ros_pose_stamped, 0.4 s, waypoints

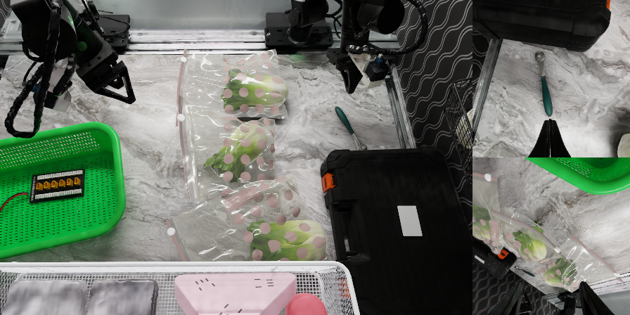R 345 -94 250, 16 33 -93, -77 -55 -33, 60. L 249 387 119, 52 13 -85, 21 -98 -2, 2. Camera 677 113 716, -38 0 -92, 1 100 0
right_pose: {position: {x: 0.3448, y: -0.0938, z: 0.2495}, orientation: {x: -0.880, y: 0.437, z: 0.001, w: 0.185}}
right_gripper: {position: 0.0601}
left_pose: {position: {x: 0.2487, y: 0.3875, z: 0.1189}, orientation: {x: -0.956, y: -0.100, z: -0.274, w: 0.041}}
left_gripper: {position: 0.0024}

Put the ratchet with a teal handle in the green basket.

right_pose: {position: {x: 0.3277, y: -0.0698, z: 0.2432}, orientation: {x: -0.913, y: 0.268, z: -0.004, w: 0.308}}
right_gripper: {position: 0.0490}
left_pose: {position: {x: 0.2988, y: 0.4140, z: 0.0555}, orientation: {x: -0.967, y: -0.179, z: -0.178, w: 0.030}}
left_gripper: {position: 0.0360}
